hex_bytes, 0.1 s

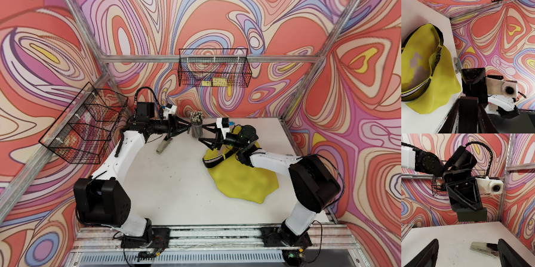R 10 496 413, -97 -15 18, 19 -3 98, 71. L -59 478 437, 93 26 25, 30 -94 -16, 22. Camera 795, 0 77 64, 100 0 0

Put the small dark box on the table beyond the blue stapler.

80D81C8737EB81D7CB39A800800800800800800FFF
